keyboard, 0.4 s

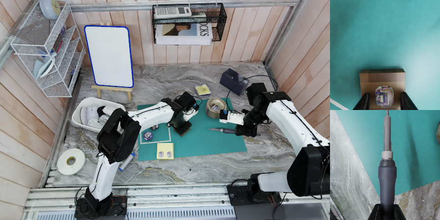R 289 748 391, -20 98 6, 31 0 95, 15. L 62 841 463, 22 96 19, 65 0 -76, 37. Camera 871, -2 83 56, 100 2 0

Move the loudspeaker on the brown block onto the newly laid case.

R> x15 L> a1 x26
